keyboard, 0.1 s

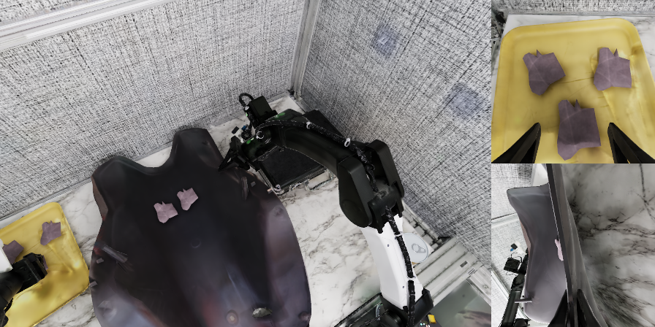R -67 641 383, -78 57 -25, 60 79 -9, 8. L -566 705 136, -37 75 55, 84 2 54, 67. Camera 752, -1 85 53, 100 1 0

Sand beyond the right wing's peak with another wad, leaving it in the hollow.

R> x6 L> f1 s1
